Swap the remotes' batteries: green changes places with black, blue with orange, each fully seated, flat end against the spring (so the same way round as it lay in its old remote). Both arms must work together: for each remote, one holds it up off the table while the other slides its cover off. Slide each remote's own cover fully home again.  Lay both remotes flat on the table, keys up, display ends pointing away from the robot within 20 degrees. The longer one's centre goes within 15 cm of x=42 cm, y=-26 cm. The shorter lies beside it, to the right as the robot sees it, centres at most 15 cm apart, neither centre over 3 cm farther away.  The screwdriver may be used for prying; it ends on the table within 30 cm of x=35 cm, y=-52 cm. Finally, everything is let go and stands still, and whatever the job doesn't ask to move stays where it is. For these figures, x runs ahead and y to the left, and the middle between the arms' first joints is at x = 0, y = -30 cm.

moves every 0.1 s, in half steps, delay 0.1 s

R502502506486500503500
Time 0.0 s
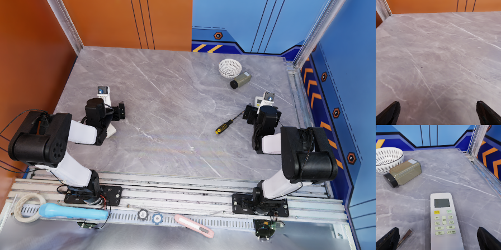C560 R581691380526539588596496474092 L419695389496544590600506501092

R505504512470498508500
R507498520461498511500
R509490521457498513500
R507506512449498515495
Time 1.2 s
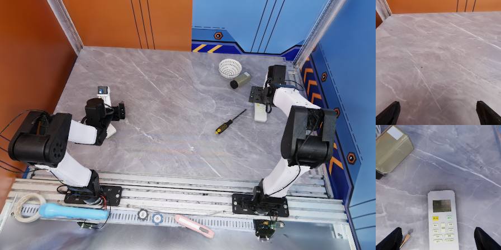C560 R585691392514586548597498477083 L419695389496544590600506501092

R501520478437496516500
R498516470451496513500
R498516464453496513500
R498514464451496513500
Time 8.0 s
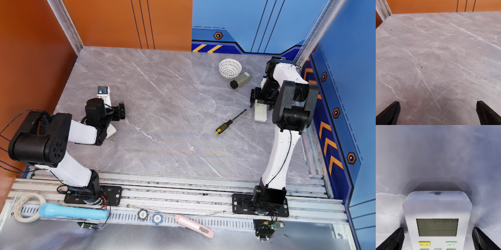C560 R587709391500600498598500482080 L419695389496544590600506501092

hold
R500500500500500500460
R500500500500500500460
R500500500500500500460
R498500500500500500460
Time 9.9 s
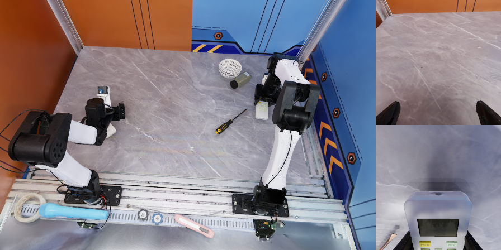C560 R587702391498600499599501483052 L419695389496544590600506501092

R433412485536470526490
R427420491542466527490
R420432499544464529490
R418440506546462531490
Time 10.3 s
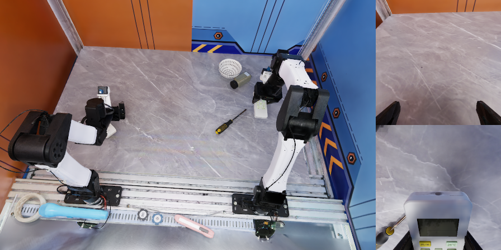C560 R580693387488599509599512495052 L419695389496544590600506501092

R420442507544464531490 L512472497502508498500
R424442507544466529490 L524444496502516496500
R435444510540472525490 L528428496504518496500
R430440509542470527490 L544432497508530493500
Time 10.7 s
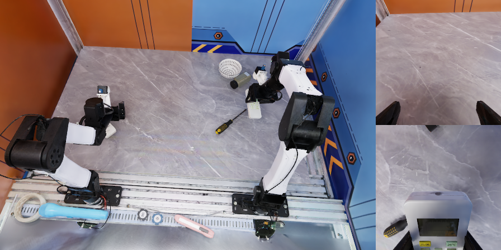C560 R571688385474594520596524511052 L421692388499543590600504498092

R426438505544466529490 L560456494505540492500
R418434500546464533490 L573476487503550492495
R414428500550462535490 L579472487505554490495
R412424502552460535490 L581460486511556489495
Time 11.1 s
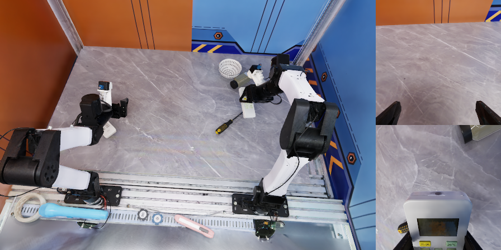C560 R562684383460587528591532527052 L429685387518541590598499481089

R412422500552460535490 L581452486513558489500
R412422500553460537490 L581446486517558487500
R412422496553460537490 L581440488519558487500
R411420494553460537490 L583438488519558487495
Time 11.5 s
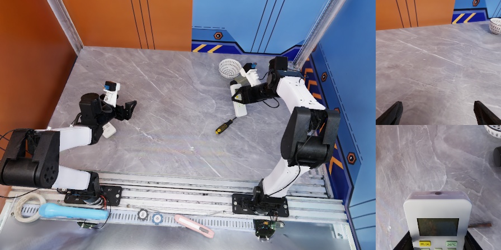C560 R550677382442573535578538549052 L442682384546536581588492453086

R411418492553458537490 L584438490521560487495
R413414490555458538490 L585442488521560487495
R415414488555458538490 L585446484519560487500
R415414484555458538490 L587446482521560487500
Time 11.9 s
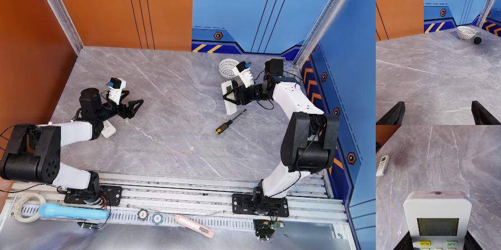C560 R541672381428560536565539565052 L451677383565529570575488435080

R415410484555458538490 L589444480521562485500
R417408482555458538490 L587446478521562485500
R418408477555458538490 L585446476521560485500
R420408475555458540490 L582446474521560485494
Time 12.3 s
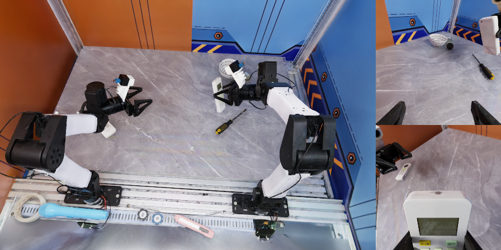C560 R530666380415543532548533581052 L463672381584520551554487417080

R422406471553458541490 L580446472519560485494
R424406469553458539490 L578450473517560485494
R428406469553458539490 L576452471515560485500
R434416468550460535490 L572458471513556485500
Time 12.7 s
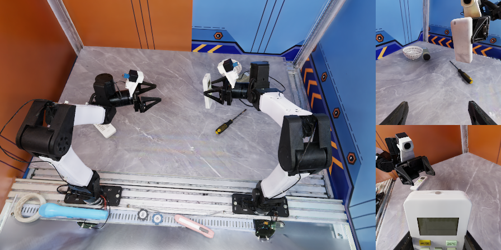C560 R517657377405520523527520594052 L477665379597509523524492403071

R442430470544462531490 L566464471511550487500
R454442471538468525490 L556468474509542487500
R470454474529476518490 L535476480507530491500
R486464475523484512490 L527482484504520494500
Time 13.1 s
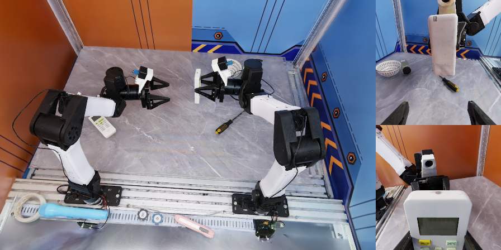C560 R509651376401506512513510599052 L485661377600503504505495400071

R495474478517490507490 L525488488502514496500
R497484482512492505490 L530490492502510498500
R497492484508494503490 L530494496502508498500
R497494484506496504490 L526496498500506500500
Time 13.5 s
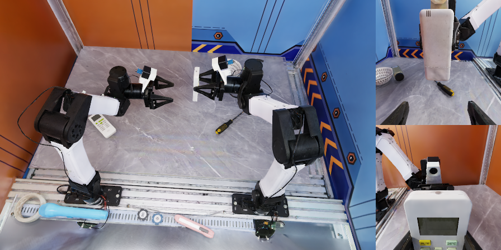C560 R508648375400502509509504600052 L489660375600501498498497400071

R497496488504496502490 L522498503
R497494492 L522498503498504500500
R500494496 L522500503
R500494498 L518504503
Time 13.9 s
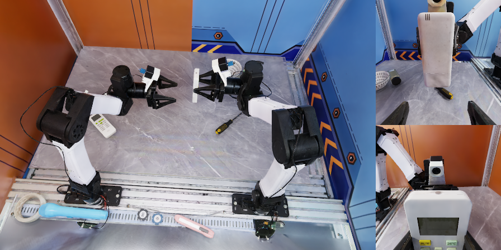C560 R508647373400501506506503600052 L492659374600500495495499400071

L512504503
L507504508
L507504508
L507504508
L507502508
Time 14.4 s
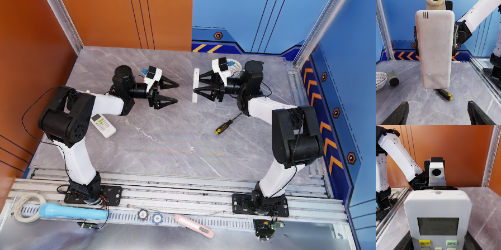C560 R508647373400501506506503600052 L493659373600500494494498400071

L504502506
L504502504
hold
hold
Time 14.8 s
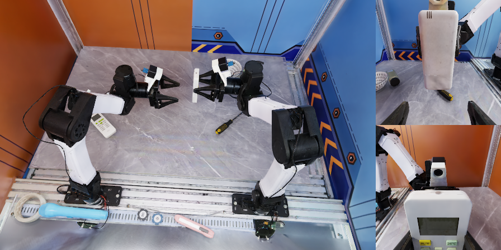C560 R508647373400501506506503600052 L494659374600500494494498400071

hold
hold
hold
hold
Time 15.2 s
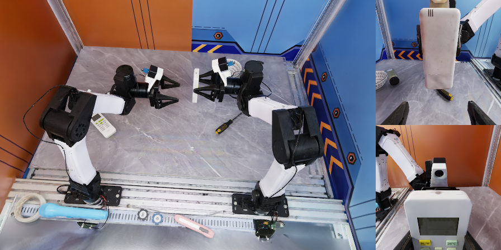C560 R508647373400501506506503600052 L494659374600501494494497400071

hold
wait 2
L522504497
L542508495502500502500
L544508495
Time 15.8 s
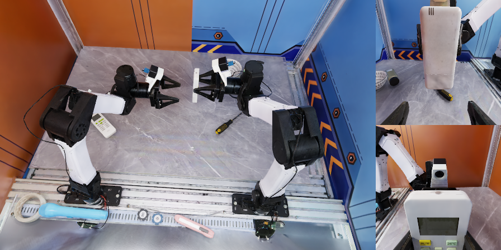C560 R508647373400501506506503600052 L496660374600501494494496400071

L540508499
L530506504
L528506506504496502500
L526506502506496502500
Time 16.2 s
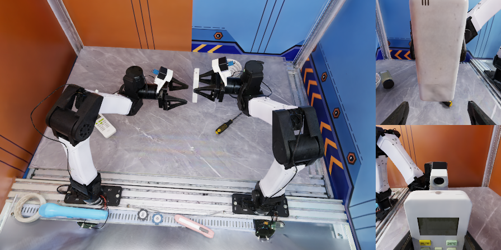C560 R508647373400501506506503600052 L502661373600502493493495400071

L518504503506496500500
L514504503506496500500
L514502505
L516498503506498500500
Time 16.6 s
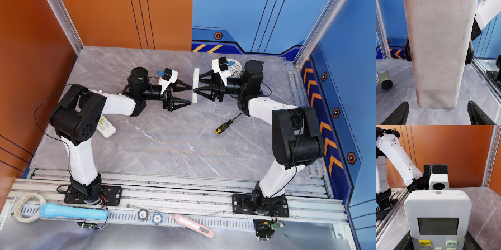C560 R508647373400501506506503600052 L506662373600503495495495400071

L518496503506500500500
L516498501
L510502501
L504502502
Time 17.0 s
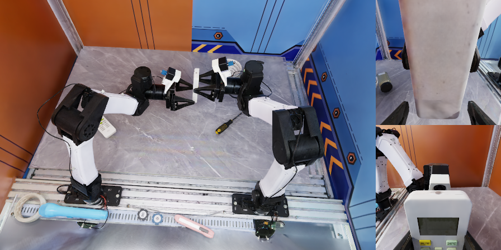C560 R508647373400501506506503600052 L508661373600502494494495400071

hold
hold
L500500500506500500500
L498500500506500500500
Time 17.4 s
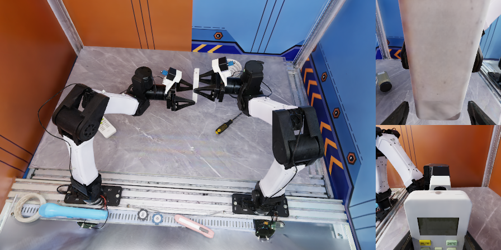C560 R508647373400501506506503600052 L509662373600503494495495400071

L500500500506500500492
L500500500504500500492
L500500500502500500484
L500500500500500500484
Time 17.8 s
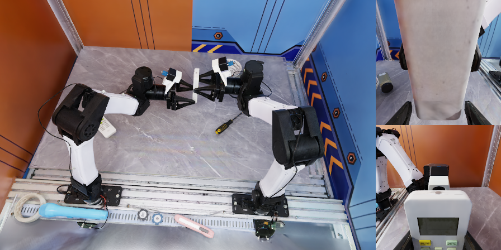C560 R508647373400501506506503600052 L509662373600503494494498400058

L500500500500500500484
L500500500500500500484
L498500500500500500484
L498500500500500500492
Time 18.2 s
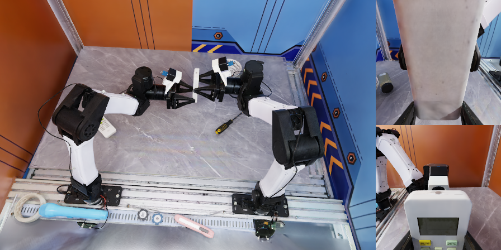C560 R508647373400501506506503600052 L509662373600503494494498400051

L500500500500500500492
L500500500500500500492
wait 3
L498518498492500505490
L496538494485500509490
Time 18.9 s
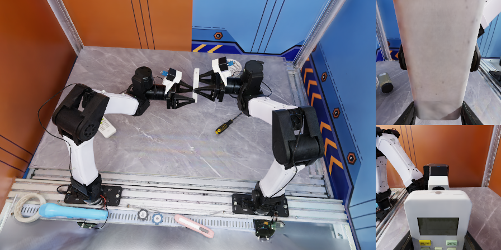C560 R508647373400501506506503600052 L509662373600503494494498400051

L495552492477500512490
L495564490473500514490
L493572488469500516490
L493572488469500516490
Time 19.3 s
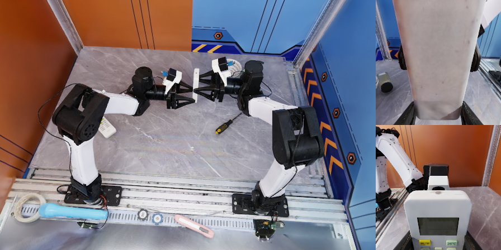C560 R508647373400501507507503600052 L509662373600503494494497400051

L493578488467500518490
L493584486465500518490
L491590487463500521490
L491594485461500521490
R500496502 L491600485459500523490
R500496502 L491604483457500523490
R500494502 L491602483457500523490
R500494502 L491602483457500523490
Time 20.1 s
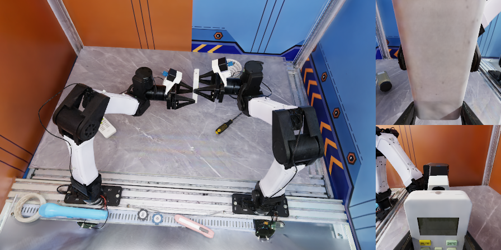C560 R508648373400502507507504600052 L509663373600503494494496400051

R500492500 L491600483459500523490
R500492500 L491600483459500523490
R500492500 L491600483459500523490
R500492500 L491600483459500523490
R500492500 L489600483459500523490
R500492500 L491600483459500523490
R500492500 L491600483459500523490
R500492500 L491600483459500523490
R500494500 L491600483459500523490
R498480498510500497490 L491600483459500523490
R498468494516500495490 L491600483459500523490
R495456492519502491490 L489600483457500523490
R495442486525502490490 L491598483459500523490
R495432484529500488490 L489600483457500523490
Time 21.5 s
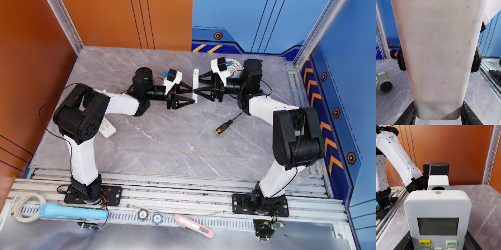C560 R508648373400504507507503600052 L509662373600503494494498400051

R495424484531500490490 L489604483454500525490
R495430486528500492490 L489610483452500527490
R497436486526500496490 L489616481448500530490
R499440486524500498490 L489620481448500530490
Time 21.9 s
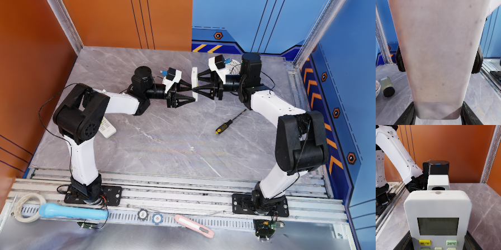C560 R507645373401510508508499600052 L509660373600501493493501400051

R499440488524498500490 L489620481448498530490
R499440488524498502490 L489620483448498530490
R501440488524498502490 L489620483448498530490
R501442490522498503490 L489622483446498530490
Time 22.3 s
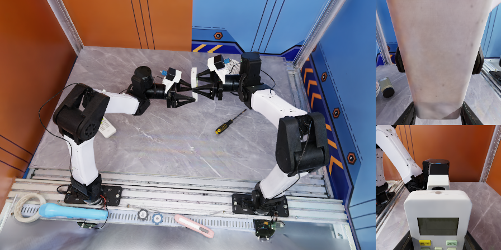C560 R507645373401511508508498600052 L509660373600501493493502400051

R501446490520498503490 L489626483446498532490
R501456492518496505490 L489634483442496532490
R502466494514496505490 L489644483440496534490
R500474496512496503490 L489650485438496536490
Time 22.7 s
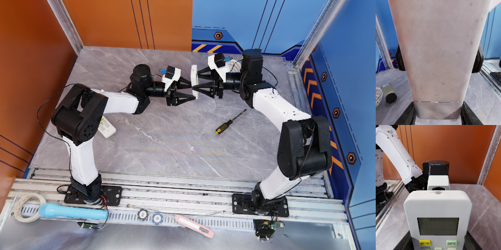C560 R507639372401510509508491599052 L509659373600500494494503400051

R500516502 L489620481448500528490
R499606518459502493490 L493546486475500512490
R497654538437504488490 L497504490492502503490
R496644534437506488490 L500492496
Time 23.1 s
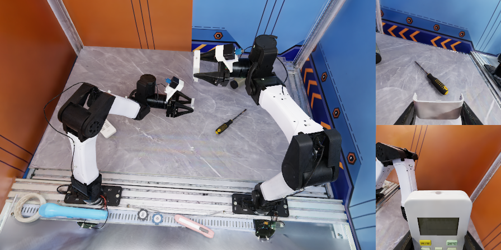C560 R507623368400502506505466594052 L507677371599514493497476403051

R498608524449506489490 L500490496
R501568512463506492490 L500488496
R502538504476504496490 L500488496
R500524500484502497490 L500488498
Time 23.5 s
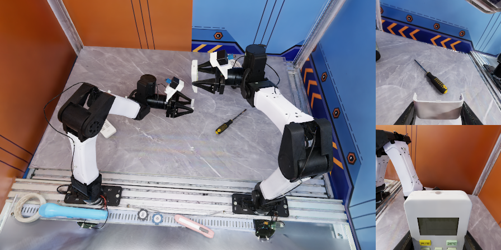C560 R507635371401507508507482598052 L507678371599514493497475403051

R500514500490500499490 L500488498
R500508500 L500488498
L500488498
L500490498
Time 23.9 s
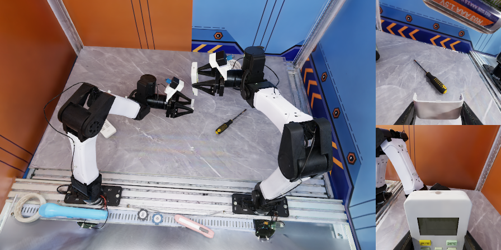C560 R507637371401509508507487599052 L507677371599514493496475403051

L500490500
L500494500
hold
hold
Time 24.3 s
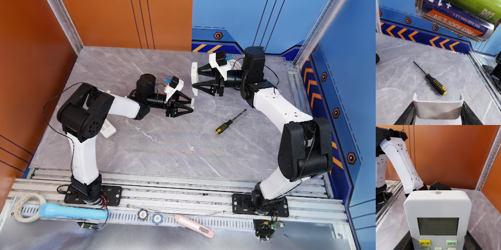C560 R507637371401509508507488599052 L507676371599513492496476403051

hold
R500506502498498502490 L470496498502490504490
R502514502494498504490 L442490498506482506490
R502522504490498507490 L418486498509476507490
R502514502494498506490 L435490512511478507490
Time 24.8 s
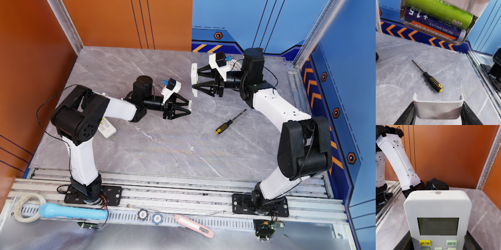C560 R507641371401508508507492599052 L501673367599514496499478402051

R504510506495498508490 L433508513503474516490
R506508506495498508490 L430528503494470522490
R506508506497498508490 L436534500490472523490
R507514508495500508490 L438538500484470527490
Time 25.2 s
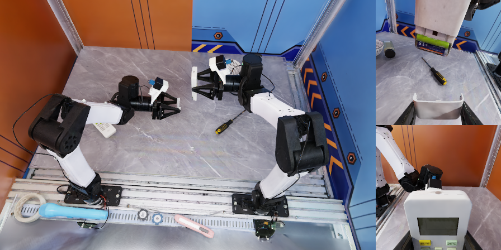C560 R507645372400505507507499600052 L491671366598519508512480403051

R507516508493500511490 L444548500478468532490
R506508506497500508490 L439564490469466538490
R506496506 L437568488467464540490
R504482504506500504490 L435572486465464542490
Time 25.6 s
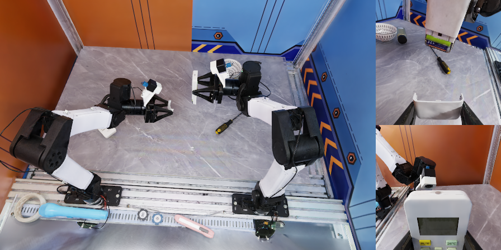C560 R507649373400503506506505600052 L485672365594529518525476406051

R504480502508500503490 L433576485463464543490
R504486502506502502490 L433576483461464545490
R504488504 L433574481461464545490
R502492504 L434572478459462543490
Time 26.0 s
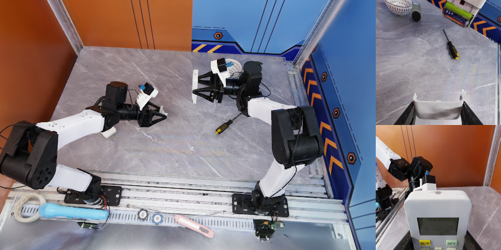C560 R507648373400501506506504600052 L477679362583549527546469417051

R502492502 L438568478459462543490
R500492502 L442564476459462543490
R500492500 L446558476459462543490
R500492500 L452548477461464541490
